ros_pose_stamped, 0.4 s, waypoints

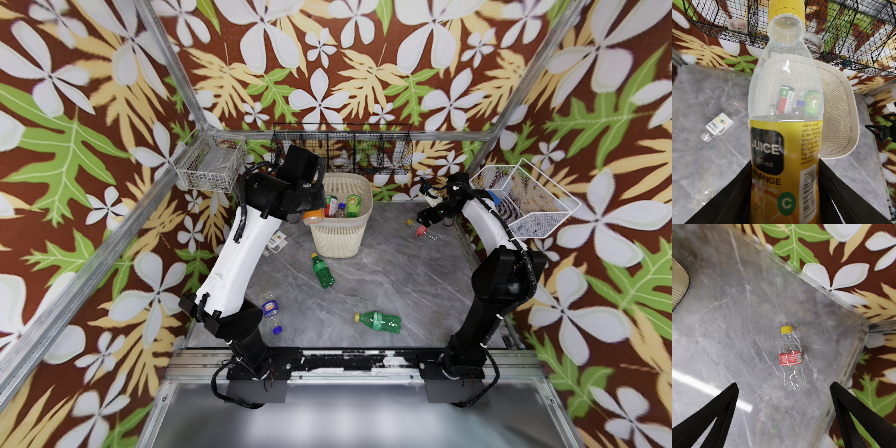R 497 -318 177, 49 11 -87, 49 -86 17, 94. L 378 131 381, 69 -13 -71, 4 -97 22, 54. Camera -48 64 797, 63 0 -78, 0 -100 0
right_pose: {position: {x: 0.4970, y: -0.3180, z: 0.1769}, orientation: {x: 0.929, y: 0.266, z: 0.258, w: 0.015}}
right_gripper: {position: 0.0939}
left_pose: {position: {x: 0.3780, y: 0.1315, z: 0.3813}, orientation: {x: 0.923, y: 0.061, z: 0.367, w: 0.096}}
left_gripper: {position: 0.0540}

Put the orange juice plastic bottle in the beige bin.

right_pose: {position: {x: 0.4989, y: -0.3437, z: 0.1334}, orientation: {x: 0.925, y: 0.298, z: 0.233, w: 0.010}}
right_gripper: {position: 0.0941}
left_pose: {position: {x: 0.4422, y: 0.0988, z: 0.3843}, orientation: {x: 0.897, y: -0.007, z: 0.432, w: 0.099}}
left_gripper: {position: 0.0137}
